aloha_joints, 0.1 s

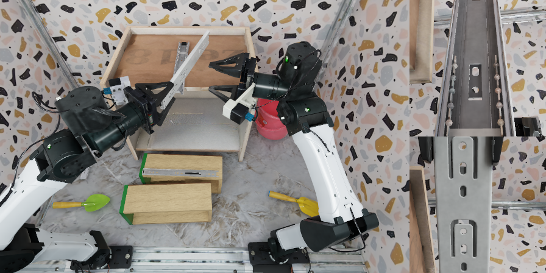R joints 15 80 104 -23 -62 -90, 278 -81 543, 25 97 2, -5 -1 100, 66. L joints -53 72 98 -27 -8 -86, 242 27 530, 72 -70 -1, -4 -5 100, 40. Camera -160 -49 878, 62 -1 -79, -2 -100 0
[-0.923, 1.257, 1.714, -0.467, -0.141, -1.493, 0.44, 0.254, 1.401, 1.823, -0.395, -1.074, -1.574, 0.73]

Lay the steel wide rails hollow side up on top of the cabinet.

[-0.846, 1.296, 1.793, -0.521, -0.148, -1.217, 0.00, 0.219, 1.333, 1.738, -0.431, -1.127, -1.562, 0.73]
